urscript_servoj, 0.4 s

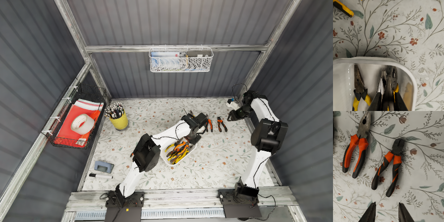R joints -16 125 111 -71 -18 -33, 442 -371 111, 16 28 -95, 34 -92 -21, 28. L joints -53 127 114 -64 -1 -3, 297 -82 106, 15 -17 -97, -76 -65 0, 16. Camera -89 76 884, 62 -1 -78, -2 -100 -1
servoj([-0.2771, 2.1768, 1.9404, -1.2385, -0.3105, -0.5758]) # right
rq_move(175) # right
servoj([-0.9165, 2.2137, 1.9956, -1.1195, -0.0231, -0.0502]) # left
rq_move(210) # left

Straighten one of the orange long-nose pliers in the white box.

rq_move(174) # right
servoj([-0.7858, 2.1858, 1.9083, -1.0799, 0.0581, 0.1184]) # left
rq_move(255) # left
